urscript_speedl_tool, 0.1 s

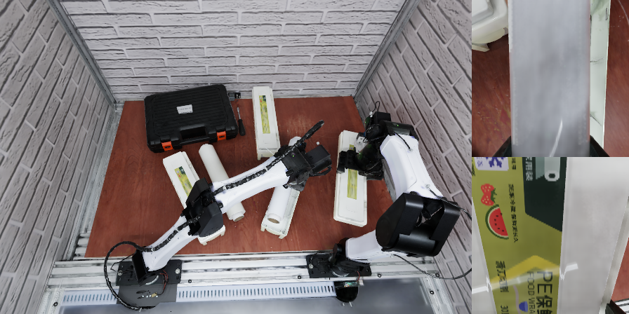R 400 733 377, 1 100 5, 97 0 -25, 88. L 182 753 371, 9 92 38, 93 5 -36, 55. Camera 878, 1 86 51, 100 -1 0

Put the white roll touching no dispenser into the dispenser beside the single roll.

speedl(in_tool([0.000, 0.000, 0.000, 0.00, 0.00, 0.00]), a=5) # right
rq_move(132) # right
speedl(in_tool([-0.010, 0.006, 0.018, 0.00, 0.00, 0.00]), a=5) # left
rq_move(219) # left
